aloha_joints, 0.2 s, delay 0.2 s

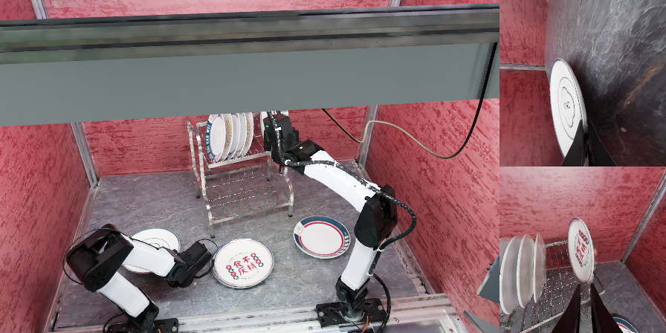R joints 39 85 92 -28 46 14, 397 -145 414, 96 -16 -23, -16 -99 2, 15. L joints -53 72 17 -16 -53 13, 221 240 47, 76 33 -56, -42 -41 -81, 6. Camera -629 64 1076, 79 -8 -61, -11 -99 0
[-0.923, 1.249, 0.302, -0.276, -0.926, 0.222, 0.06, 0.672, 1.478, 1.608, -0.482, 0.803, 0.243, 0.16]

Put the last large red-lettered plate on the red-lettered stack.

[-0.923, 1.249, 0.302, -0.276, -0.926, 0.222, 0.00, 0.641, 1.526, 1.643, -0.460, 0.803, 0.245, 0.16]
